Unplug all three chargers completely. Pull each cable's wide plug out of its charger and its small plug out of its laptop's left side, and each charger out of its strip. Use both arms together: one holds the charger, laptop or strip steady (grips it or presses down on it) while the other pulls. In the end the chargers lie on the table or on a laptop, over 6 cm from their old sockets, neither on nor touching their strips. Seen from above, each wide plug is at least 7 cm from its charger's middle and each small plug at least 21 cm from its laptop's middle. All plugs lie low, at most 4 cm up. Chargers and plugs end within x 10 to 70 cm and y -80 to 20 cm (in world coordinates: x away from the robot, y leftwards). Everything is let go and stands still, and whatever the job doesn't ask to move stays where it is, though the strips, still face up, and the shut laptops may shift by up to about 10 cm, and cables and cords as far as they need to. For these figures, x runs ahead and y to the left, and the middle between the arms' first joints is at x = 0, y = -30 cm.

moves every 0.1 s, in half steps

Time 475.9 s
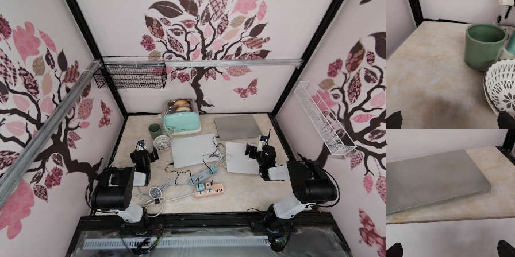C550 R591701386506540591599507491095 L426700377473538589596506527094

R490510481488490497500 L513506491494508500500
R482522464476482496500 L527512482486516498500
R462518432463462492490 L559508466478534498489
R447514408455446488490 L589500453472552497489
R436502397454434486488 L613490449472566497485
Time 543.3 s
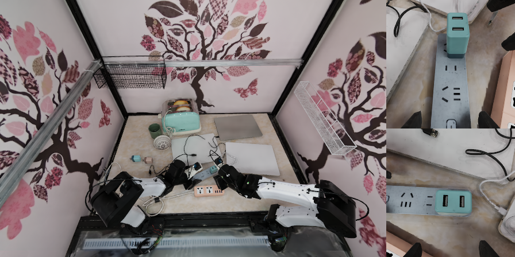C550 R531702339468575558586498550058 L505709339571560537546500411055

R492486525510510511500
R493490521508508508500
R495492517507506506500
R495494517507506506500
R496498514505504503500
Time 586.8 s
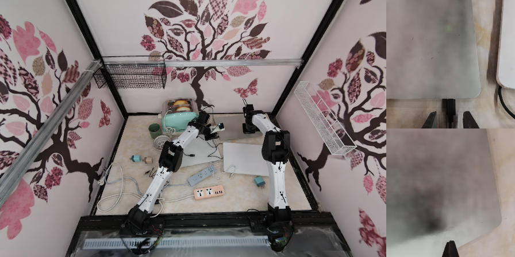C550 R597713419534591526594469487000 L538714414569569521513517402025

L501480502
L500490500
L500502500
L500504500
hold
R500504500 L501504498500500506500
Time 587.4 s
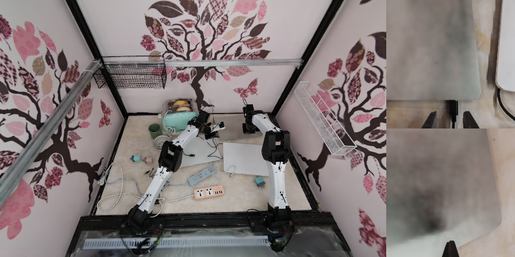C550 R597713419534591526594469487000 L539711414570568522513518403025

R500508500 L501506498503498511500
R500514500 L500512500508496519500
R498520499 L500530494508496525500
R498524499 L502532492509496527500
R499528498 L500534494511494528500
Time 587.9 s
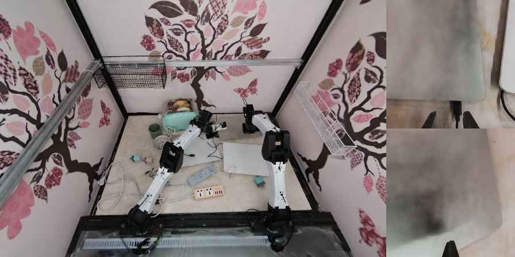C550 R597713420533590527594469486000 L539710414563572528514526404025

R499526498 L499538498509496523500
R497524495 L496546501504496516500
R497522495 L494550500501498511500
R497522495 L494558500500498508500
R500528492496500501500 L496560499498500506500
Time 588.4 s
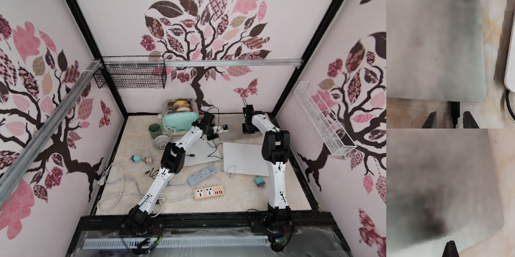C550 R597714420533590527594469486000 L539715414557576531514529405025

R501534488494500500500 L500552500
R504538486492500500500 L502542501499502504500
R505536487492500500500 L499546496497502505500
R504528491494500500500 L498546493497502505500
R504526491494500500500 L498550493496500507500
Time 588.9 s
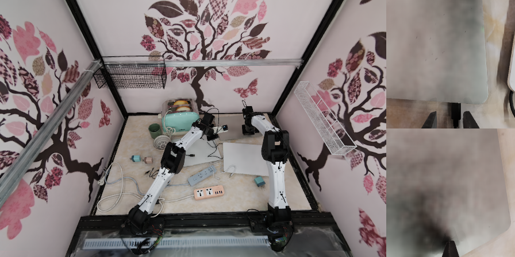C550 R597716419534591525594469487000 L539715415558575532514530406025

R504526491494500500500 L498552493496500507500
R504526491494500500500 L498548493496502507500
R504526491494500500500 L498548493495502505495
R503526490 L498548491495502505495
R503524490 L500546492495502505494
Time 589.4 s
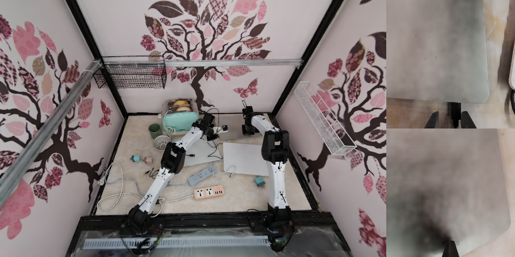C550 R597716419534591525594469487000 L539716415557575533514530406020

R500524492 L498544491495502505494
R500524492 L498538493495500505494
R498524491 L495526495497500503494
R498522491495500503500 L492522498497498503494
R498524491495500503500 L490520497495498505495
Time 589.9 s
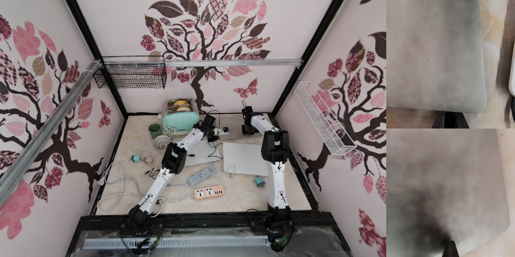C550 R597716419535590526594468487000 L541719414558575532513531406010

R498524491495500503500 L489518495495498505495
R498522491495500505500 L489518495495498505495
R498522491495500505500 L491518494495498505495
R505544481488502505500 L481516495494496507507
R512566470482502506500 L469514498491494510500
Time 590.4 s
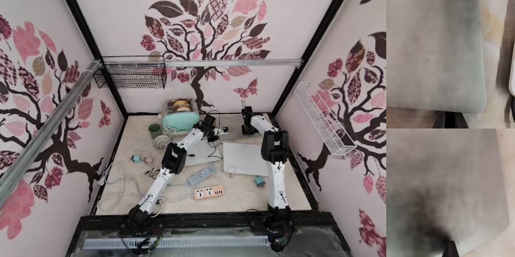C550 R597716419536590526593467487000 L541719414558575532513531406010

R513572466480502505500 L454522501490492514500
R516580463478504505500 L441526505490488516500
R516580463478504505500 L432530507489486518500
R516578463478504505500 L419536508486484521500
R516578463478504505500 L416528507486484521500
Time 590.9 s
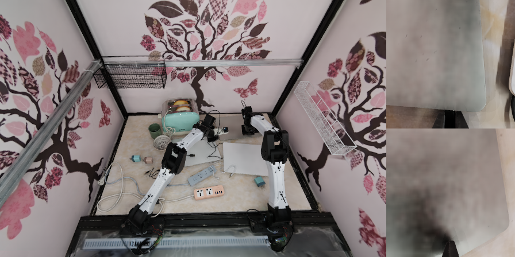C550 R597716419536590526593467487000 L541719414557575532513531406010

R516578463478504505500 L412520506486484521500
R509562471483502504500 L422488498490490514500
R505546481488502505500 L432456493494496507500
R498520491495500505500 L437436490495498505500
R491494504502498507500 L441418489493500502500
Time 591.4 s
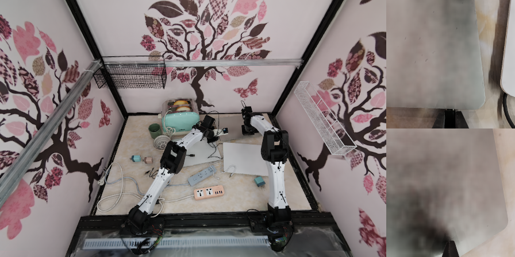C550 R598716419537590525593466487000 L540718412559574532511532406010

R491496504502498507500 L441420497495496505500
R491498504502498507500 L442422501495494505500
R490498506502498507500 L445424506497494503500
R491498504502498507500 L460430510
R491498504502498507500 L475438508
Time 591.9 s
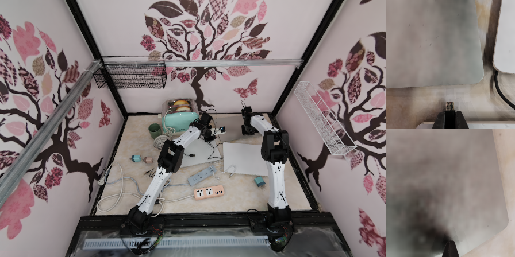C550 R598716419537590525593466487000 L535716411556578528510527404010

R491498504502498507500 L481438510507496498500
R491498504502498507500 L484440512507496496500
R491498504502498507500 L498444514510500492500
R491498504502498507500 L515448512513502491500
R491498504502498507500 L523458508511504490500
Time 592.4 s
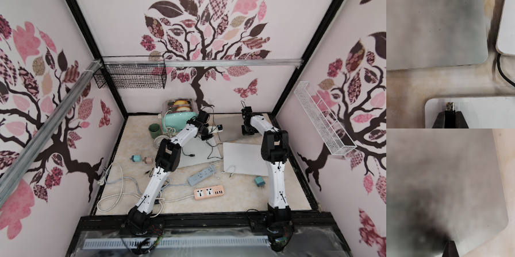C550 R598716419537590525593466487000 L529712412553580529513526404010

R491498504502498507500 L523470506508504492500
R491498504502498507500 L519478505508504494500
R491498504502498507500 L517484506506502493500
R491498504502498507500 L513486505505502495500
R491498504502498507500 L512488501
